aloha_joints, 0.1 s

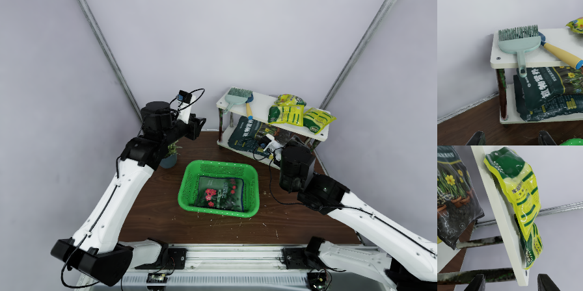R joints 46 66 67 -17 65 -58, 313 -197 376, 93 -34 -15, 3 -33 94, 42. L joints -17 79 92 -29 13 4, 395 141 424, 82 -50 -26, -52 -85 0, 45. Camera -49 62 792, 65 0 -76, 0 -100 -1
[-0.305, 1.379, 1.612, -0.498, 0.228, 0.064, 0.48, 0.811, 1.153, 1.172, -0.303, 1.131, -1.012, 0.44]

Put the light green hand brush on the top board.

[-0.308, 1.383, 1.610, -0.501, 0.222, 0.063, 0.47, 0.811, 1.153, 1.172, -0.303, 1.131, -1.012, 0.45]
